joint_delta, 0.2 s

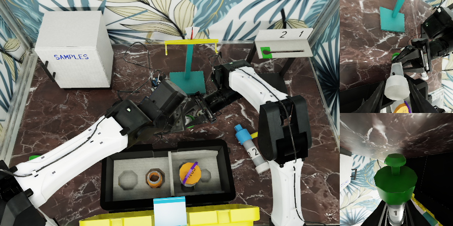R joints 16 133 105 -83 -66 56, 341 -49 111, -39 85 -36, -87 -47 -17, 32. L joints -48 99 86 -42 -4 -52, 313 -20 173, 41 -36 -84, 0 -92 40, 48. Camera -3 -2 843, 45 0 -89, -1 -100 0

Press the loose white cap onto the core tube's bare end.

R497500499505504501484 L499499501497500499522
